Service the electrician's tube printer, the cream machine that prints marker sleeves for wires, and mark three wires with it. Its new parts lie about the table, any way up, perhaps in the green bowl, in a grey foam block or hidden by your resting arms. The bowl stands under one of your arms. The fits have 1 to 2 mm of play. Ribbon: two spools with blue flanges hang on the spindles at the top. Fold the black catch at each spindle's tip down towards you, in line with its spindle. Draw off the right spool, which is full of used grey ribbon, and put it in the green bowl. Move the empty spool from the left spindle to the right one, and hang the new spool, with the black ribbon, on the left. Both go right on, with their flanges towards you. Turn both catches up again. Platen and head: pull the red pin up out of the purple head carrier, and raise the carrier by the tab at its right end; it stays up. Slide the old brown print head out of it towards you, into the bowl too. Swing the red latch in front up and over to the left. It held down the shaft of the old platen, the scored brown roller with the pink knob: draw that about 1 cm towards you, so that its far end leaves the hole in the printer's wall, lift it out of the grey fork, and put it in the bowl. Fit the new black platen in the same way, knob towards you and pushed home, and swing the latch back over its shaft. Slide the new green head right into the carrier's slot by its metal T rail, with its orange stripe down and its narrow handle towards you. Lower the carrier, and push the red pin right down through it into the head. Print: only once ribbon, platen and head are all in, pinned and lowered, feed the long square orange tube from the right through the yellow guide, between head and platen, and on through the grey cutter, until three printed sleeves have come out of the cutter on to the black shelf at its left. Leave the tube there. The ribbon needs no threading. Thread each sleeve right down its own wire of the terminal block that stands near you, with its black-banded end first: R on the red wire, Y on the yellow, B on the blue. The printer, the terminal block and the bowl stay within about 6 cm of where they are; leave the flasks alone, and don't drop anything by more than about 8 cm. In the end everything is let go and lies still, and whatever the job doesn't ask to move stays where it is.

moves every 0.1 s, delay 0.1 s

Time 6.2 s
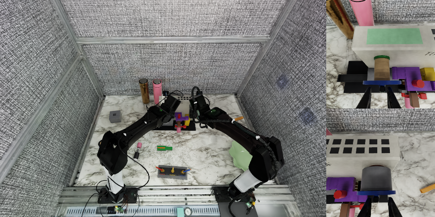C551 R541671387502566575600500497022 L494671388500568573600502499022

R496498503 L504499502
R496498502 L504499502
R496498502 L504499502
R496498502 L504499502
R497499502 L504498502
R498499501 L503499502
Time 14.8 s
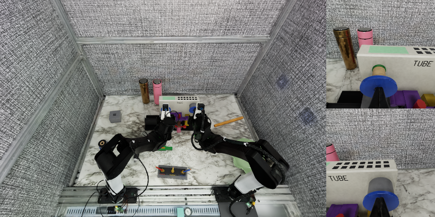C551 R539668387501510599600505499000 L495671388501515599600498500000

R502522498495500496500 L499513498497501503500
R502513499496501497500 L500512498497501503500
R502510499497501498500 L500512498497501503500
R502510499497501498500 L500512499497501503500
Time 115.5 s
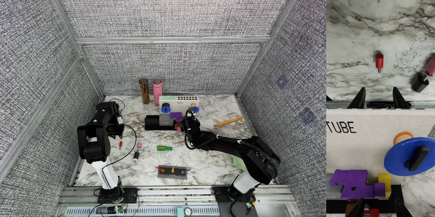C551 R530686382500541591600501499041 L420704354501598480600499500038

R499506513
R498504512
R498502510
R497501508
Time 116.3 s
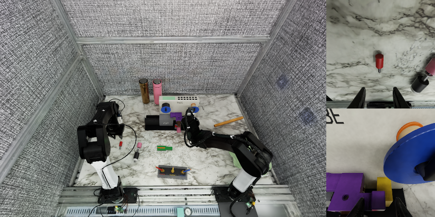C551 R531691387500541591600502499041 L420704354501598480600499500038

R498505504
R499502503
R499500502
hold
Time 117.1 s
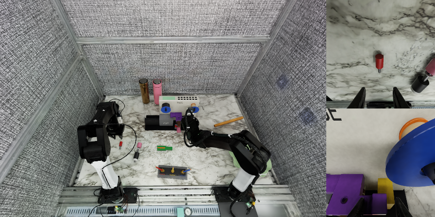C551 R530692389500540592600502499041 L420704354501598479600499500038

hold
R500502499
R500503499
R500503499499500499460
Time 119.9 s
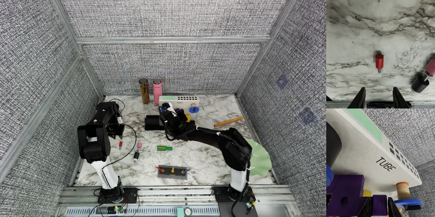C551 R519674389530528591568426500031 L420704354501598479600499500038

R501495499
R502494499
R501495498
R499494486501502502500
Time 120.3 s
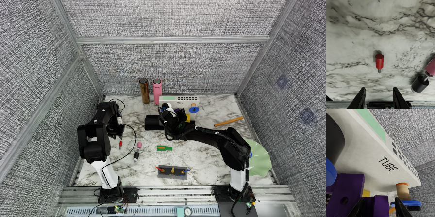C551 R519675389532527591565424500041 L420704354501598479600499500038

R496492474500502503500
R494492467500502504500
R496490466500503505500
R501498468498506505500
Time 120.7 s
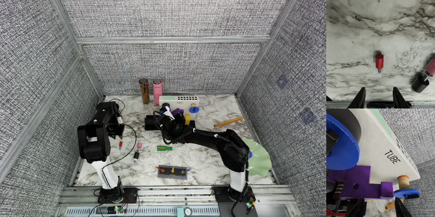C551 R516675382532528590564423502041 L420704354501598479600499500038

R503506469497509505500
R501516473496509504500
R500527476495508501500
R502532480494507499500
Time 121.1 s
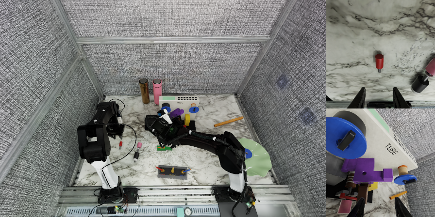C551 R512675374534532589569428500041 L420704354501598479600499500038

R504524484496506499500
R506516493497505500500
R508512500498504500500
R508511504498503500500
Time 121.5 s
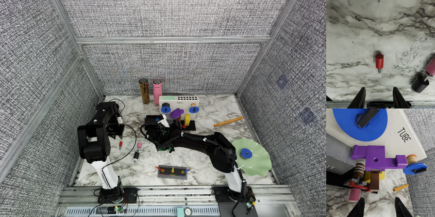C551 R511681370538534586568427499041 L420704354501598479600499500038

R506512505
R507513507
R507515508
R507517507497501498500
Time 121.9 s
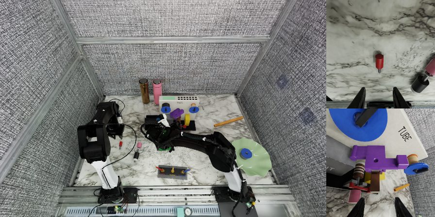C551 R512682371538534586569428498041 L420704354501598479600499500038

R506517505496501498500
R506515502496501498500
R506514501496500498500
R506512500497500498500
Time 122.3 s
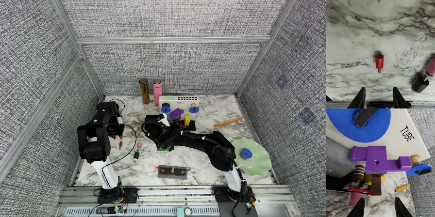C551 R512683373539534586569428497041 L420704354501598479600499500038

R506512500497500498500
R506510500497501498500
R505508500497501499500
R503506500
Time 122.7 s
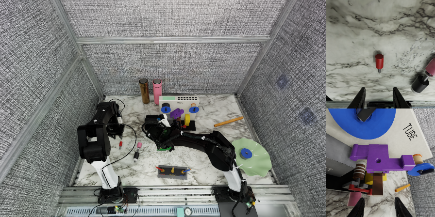C551 R513685373539535585568427498041 L420704354501598479600499500038

R502505499
R501504499
R501503499
hold
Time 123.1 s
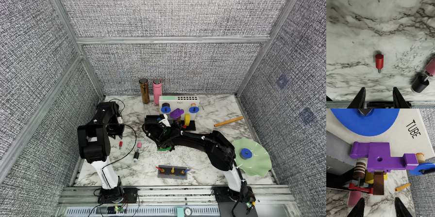C551 R513686373540536584568427499041 L420704354501598479600499500038

hold
hold
hold
R501502507501499501500
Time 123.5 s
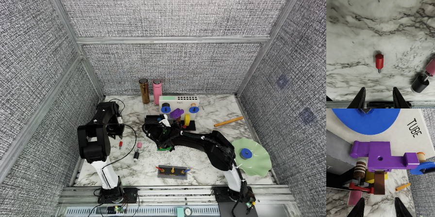C551 R513686373540536584568427499041 L420704354501598479600499500038

R502504514
R502503515501499502500
R500499516502499503500
R499498513502498503500
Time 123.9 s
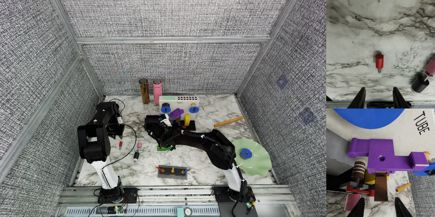C551 R515689376541536584568426499041 L420704354501598479600499500038

R499498511501498502500
R500496510501498502500
R498493509502499503500
R499493507502499503500
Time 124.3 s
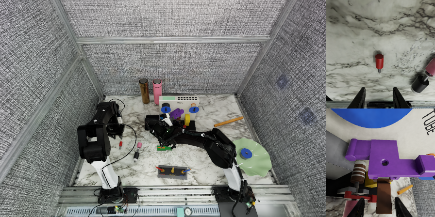C551 R517691378540537584567426500041 L420704354501598479600499500038

R500493506502499503500
R502495506
R501493505
R499489504502500503500
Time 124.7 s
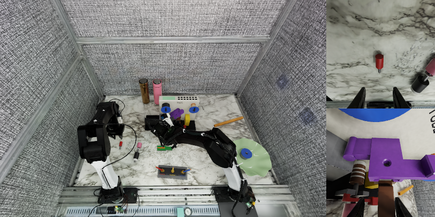C551 R518693380541537584567426500041 L420704354501598479600499500038

R496487503502499503500
R496487503502499503500
R496487503502499503500
R496487503502499503500
R496487503503500503500
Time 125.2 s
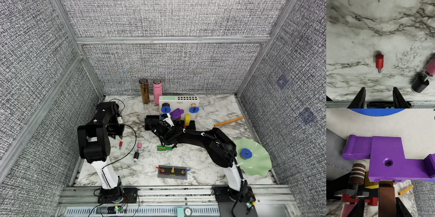C551 R518693380541537583567426501041 L420704354501598479600499500038

R497487502503500503500
R497488502503500503500
R499490501
R499494501
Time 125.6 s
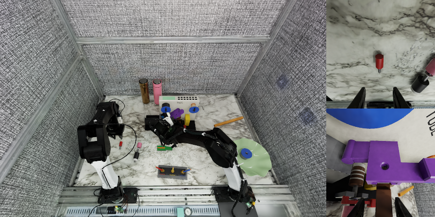C551 R518692380540537584568427500041 L420704354501598479600499500038

R500497500
R500500500
hold
hold
R500501500500500499460
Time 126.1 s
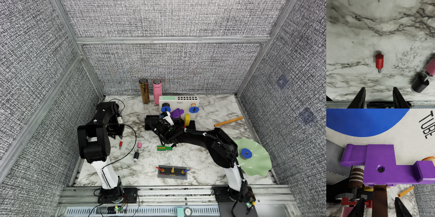C551 R517690381539537584569428499041 L420704354501598479600499500038

R500501500500500499460
R501500500500500499480
R500501500500500500483
R500501500500500500483
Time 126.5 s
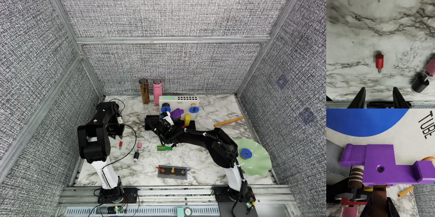C551 R517690381539536584569428499018 L420704354501598479600499500038

R500501500500500500483
R501501492
R502502484500501500490
R503502478
R504502473
R505502471
R505502471
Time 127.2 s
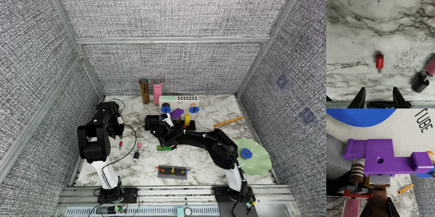C551 R517690376540536584570428498018 L420704354501598479600499500038

R505502478
R506502480
R506502481
R506502480
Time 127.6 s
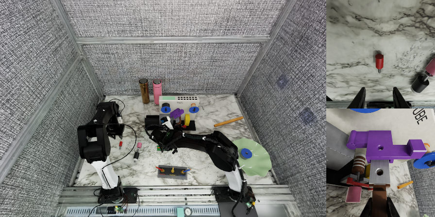C551 R517690371540536584570428498018 L420704354501598479600499500038

R506501484
R505501485
R504501486
R503501485499500498490
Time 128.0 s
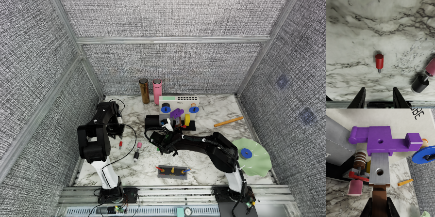C551 R517690367540536584570429498018 L420704354501598479600499500038

R503501486
R503500488
R504500491
R504500494
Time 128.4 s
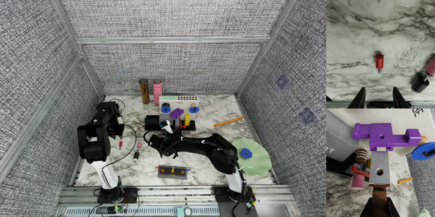C551 R516690364539537584570429498018 L420704354501598479600499500038

R504500495
R504500496
R504500496
R503500496
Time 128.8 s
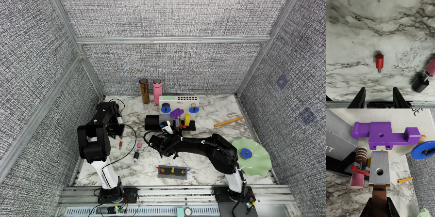C551 R517691364540537584570429498018 L420704354501598479600499500038

R503500497
R502499497
R502500499
hold
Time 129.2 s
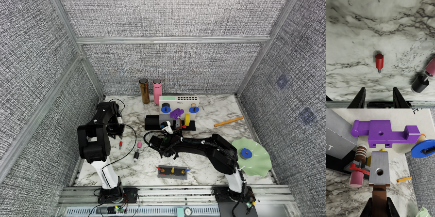C551 R517691363540537584570428498018 L420704354501598479600499500038

hold
hold
R515500493498503502490 L514501500505500500500
R528500487497507505490 L528503501511500500500
R539500482495510508490 L539503501515500500500
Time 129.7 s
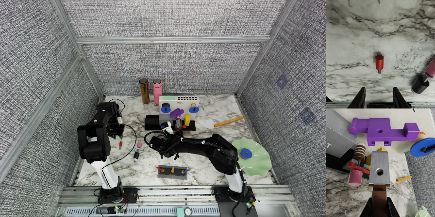C551 R519691362541537583570428498018 L421705354501598480600499500038

R542500481494512511490 L547498503519500499468
R545502481493513511490 L546495507522498499468
R546504482493514511490 L544497506522497498485
R546504482492515511490 L544497505522496498500
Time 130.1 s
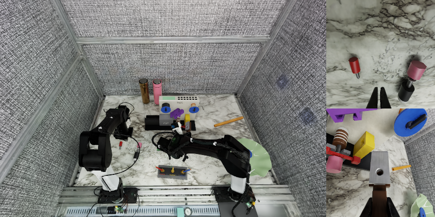C551 R532689356545544578576435493018 L435707352500600494600500496004

R545503482492515511490 L545497504522496498500
R544503482492514510490 L544496504522495498500
R544503481491514510490 L544496503522495498500
R544503481491514510490 L542495504523494498500
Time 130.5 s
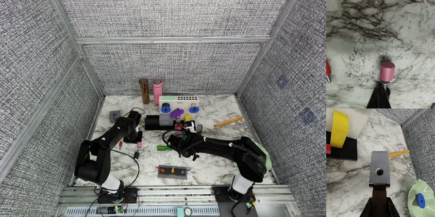C551 R546687351550552569581443484018 L450708349501599511600499494004

R543503481491514510490 L541495504523494499500
R543504480491513509490 L540494505523494498500
R542504479490513509490 L540493506524493498500
R541505479490512509490 L540492506524493498500
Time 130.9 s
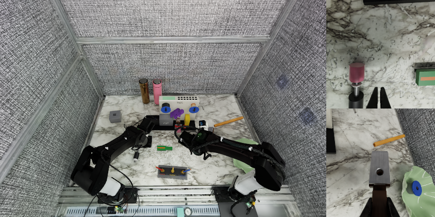C551 R561686346553561559584452475018 L464709347502596527600500493004

R540505479490512509490 L541491507525493497500
R540507477490511509490 L541491508525493497500
R539507477489510509490 L540493509525492497500
R538509475488509508490 L539496511524492497500
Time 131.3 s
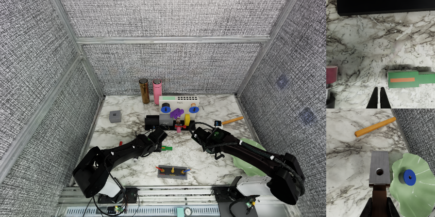C551 R575685341554569548584460463018 L479708346503589545600501492004

R536510475489509508490 L538498512523492497500
R534512474488508508490 L539496513524493497500
R532513474489507509490 L542494516525493496500
R531514474489506509490 L546490520526494495500
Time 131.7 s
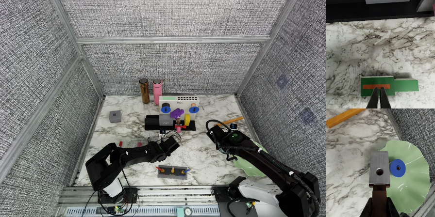C551 R589686333554576537581466453018 L491712346500581559600504494004

R528515474490505509490 L547487523526494494500
R524515477490503509490 L546487526526495493500
R520515479491502509490 L545488528525495494500
R518515481492501509490 L544489528525496494500
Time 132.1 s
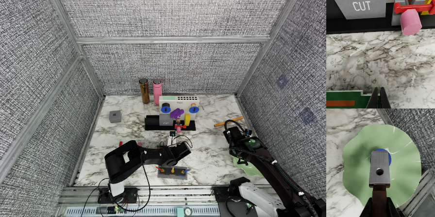C551 R601688324552582525577469444018 L504715351500569573600505495004

R508512490493498507490 L532487521520496495500
R505512495495495507490 L531487522519497495500
R505512497495493507490 L532488526519497496500
R511514493496494508490 L539493530520498496500
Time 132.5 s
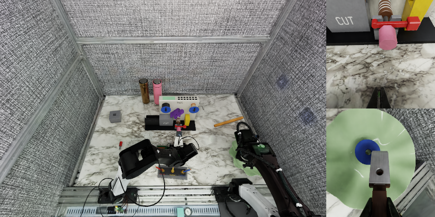C551 R607691317549585518576469442018 L514716357500557582600503498004

R506510499498493507490 L528493522516498497500
R506513501499494506490 L521490526514498498500
R508517501500496506490 L519487533514498497500
R511518499500500505490 L520487536513498497500
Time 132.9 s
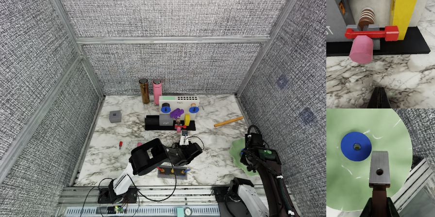C551 R611694312545588515576471442018 L523718364502547588600503497004

R508521503502499504490 L511490527510498498500
R505522509504498503490 L503489516508498499500
R501527509503497503490 L502488507506498498500
R499528508502498503490 L502489504505498498500
